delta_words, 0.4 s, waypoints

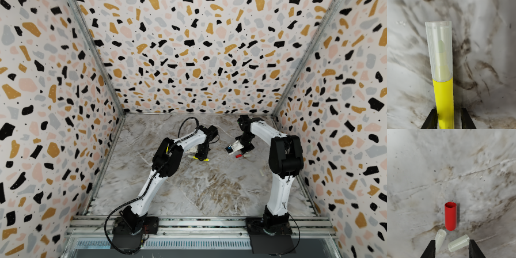R 294 813 516, 0 100 0, -39 0 92, 34. L 61 861 496, 0 100 1, 21 -1 98, 25. Camera 875, 1 77 64, 100 -1 0

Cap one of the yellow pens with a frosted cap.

R tipaway 0 open 1 L left 4 up 48 near 2 cw 3 open 1
